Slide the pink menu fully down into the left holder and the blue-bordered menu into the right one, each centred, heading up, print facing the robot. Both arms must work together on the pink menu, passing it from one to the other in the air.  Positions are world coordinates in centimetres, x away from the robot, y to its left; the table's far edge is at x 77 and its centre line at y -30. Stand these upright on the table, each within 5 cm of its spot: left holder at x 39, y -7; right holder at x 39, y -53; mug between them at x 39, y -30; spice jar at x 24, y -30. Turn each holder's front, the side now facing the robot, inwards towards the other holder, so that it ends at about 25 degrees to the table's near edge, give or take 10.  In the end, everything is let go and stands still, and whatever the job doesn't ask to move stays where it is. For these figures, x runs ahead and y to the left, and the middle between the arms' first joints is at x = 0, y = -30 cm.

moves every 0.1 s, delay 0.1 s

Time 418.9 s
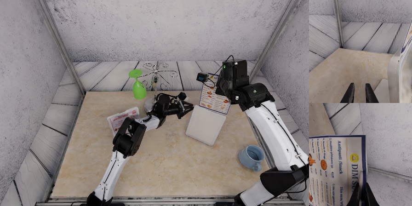C549 R578620395517544588516411542008 L559684408597506523523498403016

R498491499504500500493
R499493499503500500493
R501496500
hold
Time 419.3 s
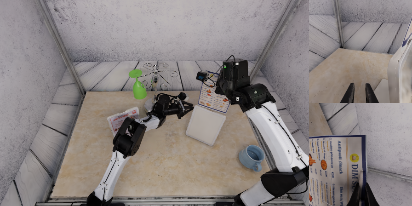C549 R577617395516541590517409539008 L559684408597506523523498403016

R500502501
R500502501
R500503501
R500503501
R500502501
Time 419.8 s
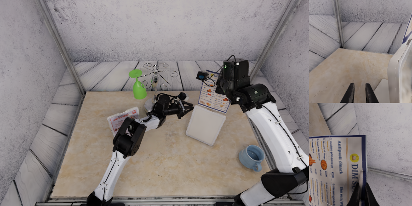C549 R578617395517541590517409538008 L559684408597506523523498403016

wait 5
R499501500
R498502500
R498503500
R498505500
R498506500
R498507500
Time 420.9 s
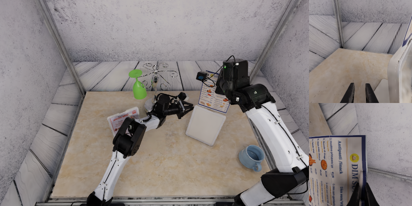C549 R577618395517541589516409539008 L559684408597506523523498403016

R498505499
R499503498
R499503498
R499503497
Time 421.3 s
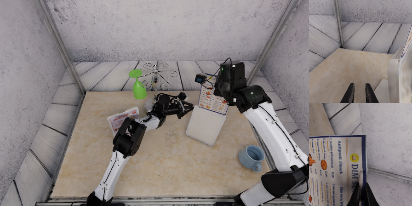C549 R577622395517543589515410541008 L559684408597506523523498403016

R499504497503501501493
R500504497503501501493
R499502497503500502493
R500501497503500502493
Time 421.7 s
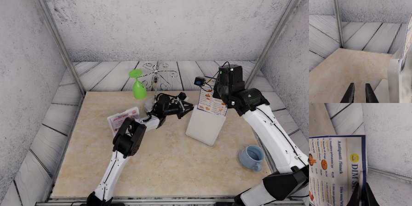C549 R577625395518543588515410541008 L559684408597506523523498403016

R500501497503500502493
R499502497503500502493
R499500498503500502493
R499497498502500502493
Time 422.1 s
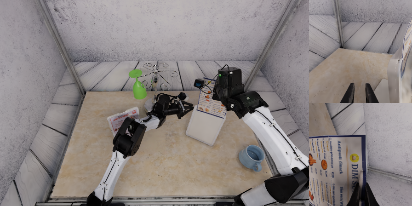C549 R577628395517543589515410541008 L559684408597506523523498403016

R499495498503500502493
R500495498
R500495498
R500495497
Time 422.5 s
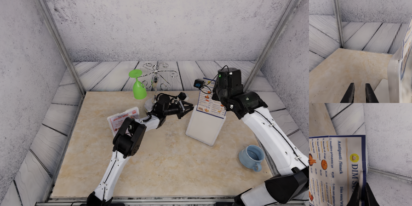C549 R577628395517542589515410540008 L559684408597506523523498403016

R500496497
R499497498
hold
R499502501
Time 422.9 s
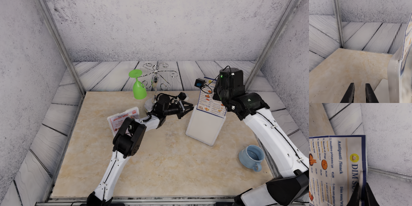C549 R577626394517541590516409538008 L559684408597506523523498403016

R499502501
R499502501
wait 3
R503504504
R506507507500500500493
R509510510501500501493
R510510512
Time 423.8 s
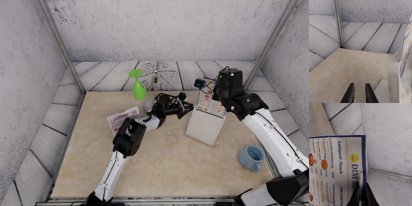C549 R577627395517541590517409538008 L559684408597506523523498403016

R509504510
R507500509503499501493
R506502509503499501493
R507505509
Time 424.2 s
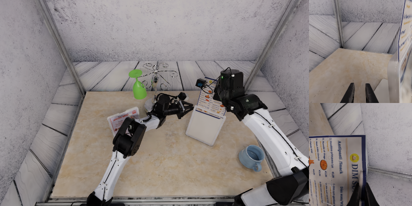C549 R580630398517540590519409537008 L559684408597506523523498403016

R507502506
R506499506
R507501507502498500493
R508504508
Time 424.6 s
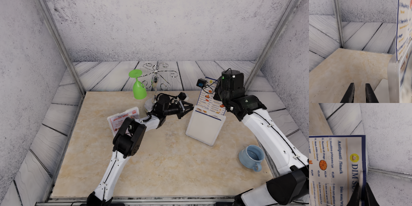C549 R581631399517539591520409535008 L559684408597506523523498403016

R507504507
R504500504
R502498503
R503499502
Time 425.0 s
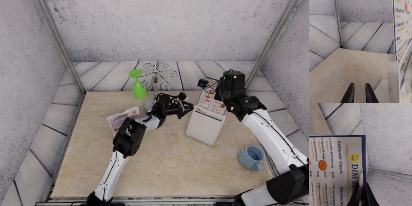C549 R582632400516538591520408535008 L559684408597506523523498403016

R503500502
R503501502
R503501502
R502501501
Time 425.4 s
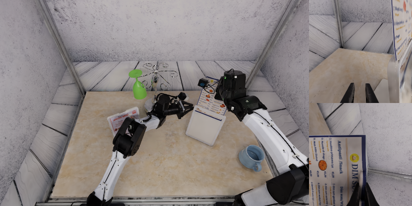C549 R583632401516538591519408535008 L559684408597506523523498403016

hold
hold
hold
hold
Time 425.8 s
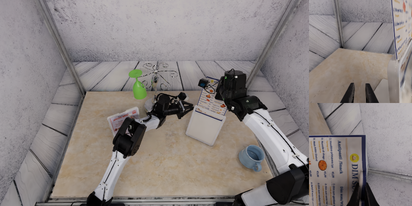C549 R583632401515538591519408535008 L559684408597506523523498403016

R499504498
R499507497501501500493
R498509495
R497506493503500500493
R497501492505500500493
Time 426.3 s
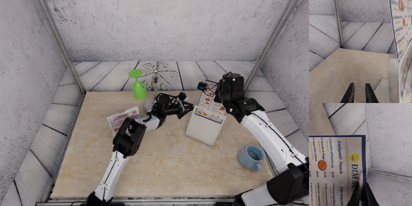C549 R583637401516540590518409537008 L559684408597506523523498403016

R496501492506501500493
R494503492506501499493
R493506492506501499493
R494508491506501499493
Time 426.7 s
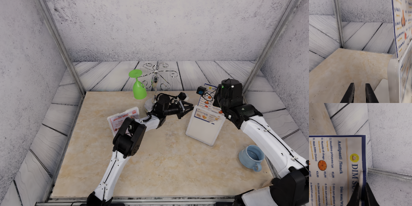C549 R582642398515538591517408535008 L559684408597506523523498403016

R495506491506501499493
R496503492506502499493
R497500494506502499493
R497500495506502500493
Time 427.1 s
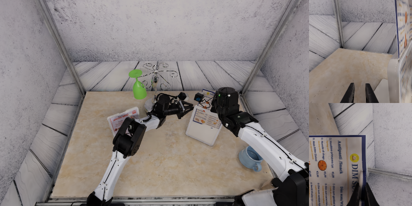C549 R581648396515536592516407534008 L559684408597506523523498403016

R498501495505502500493
R497503494505501500493
R497504494505501500493
R496507493505501500493
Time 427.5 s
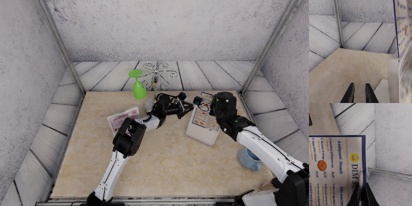C549 R580652395516535593515407532008 L559684408597506523523498403016

R495508493505502499493
R495508493505502499493
R496508493505502499493
R497506494505502500493
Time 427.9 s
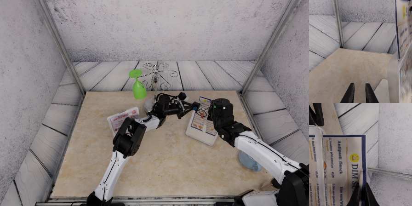C549 R579658393516533593514406531008 L559684408597506523523498403016

R498505494505502500493
R498498496505501501493
R498498496504501501493
R498499496503501500493
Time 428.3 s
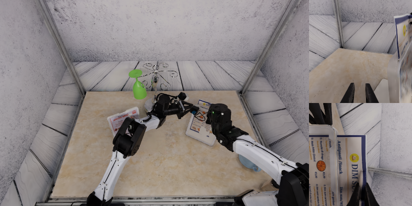C549 R578662391516532594514405529008 L559684408597506523523498403016

R498502496503501500493
R498502496
R498504496
R497506496
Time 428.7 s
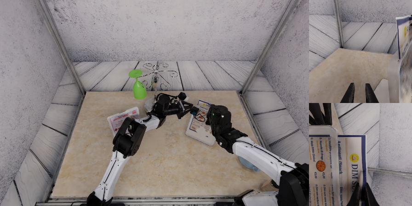C549 R578663391516529594515405527008 L559684408597506523523498403016

R497508495
R497508495
R497507496
R498506496
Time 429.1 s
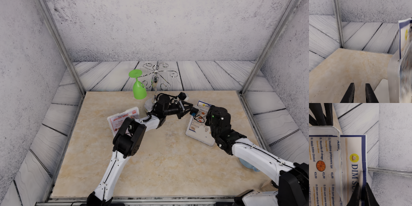C549 R578664390516527595515404525008 L559684408597506523523498403016

R498505496
R498505497
R498504497
R499504497
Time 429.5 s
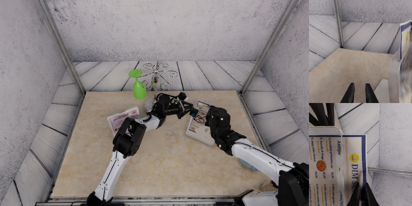C549 R578665390516528595515404525008 L559684408597506523523498403016

R499504498
R500504498
R500504499
R500504499
